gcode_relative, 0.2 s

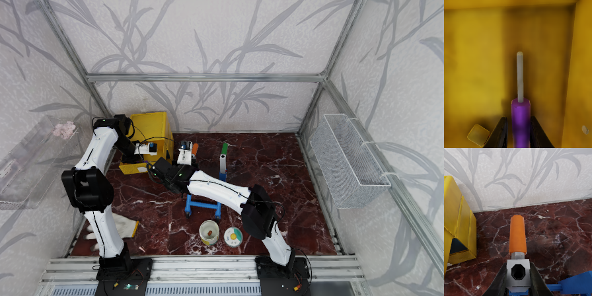R 364 57 244, 89 -17 -42, -18 -98 0, 22. L 403 300 172, 6 -20 -98, -99 -11 -3, 24. Camera -119 -61 903, 63 -1 -77, -1 -100 1

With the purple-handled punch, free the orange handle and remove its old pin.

T1 G91 G1 X0.2 Y0.0 Z0.1 A-0.1 B0.1 C0.0 S17.6
T2 G91 G1 X0.1 Y-0.8 Z0.6 A0.0 B0.0 C0.0 S22.1
